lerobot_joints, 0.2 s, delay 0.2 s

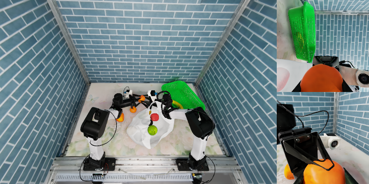R joints 27 112 58 54 -43 0, 402 28 192, 34 94 0, 94 -34 -1, 51. L joints -18 109 52 54 52 -89, 404 35 187, 35 -94 -3, 3 -2 100, 50. Camera -111 74 889, 64 -2 -77, 0 -100 2
{"right_j1.pos": 27.0, "right_j2.pos": 112.4, "right_j3.pos": 57.9, "right_j4.pos": 54.0, "right_j5.pos": -43.5, "right_j6.pos": -0.4, "right_grip.pos": 54, "left_j1.pos": -17.7, "left_j2.pos": 108.7, "left_j3.pos": 52.0, "left_j4.pos": 54.2, "left_j5.pos": 51.8, "left_j6.pos": -89.3, "left_grip.pos": 53}

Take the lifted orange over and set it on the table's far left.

{"right_j1.pos": 26.5, "right_j2.pos": 111.8, "right_j3.pos": 56.9, "right_j4.pos": 54.1, "right_j5.pos": -44.0, "right_j6.pos": -0.2, "right_grip.pos": 92, "left_j1.pos": -17.1, "left_j2.pos": 108.0, "left_j3.pos": 51.3, "left_j4.pos": 54.5, "left_j5.pos": 52.4, "left_j6.pos": -89.1, "left_grip.pos": 9}
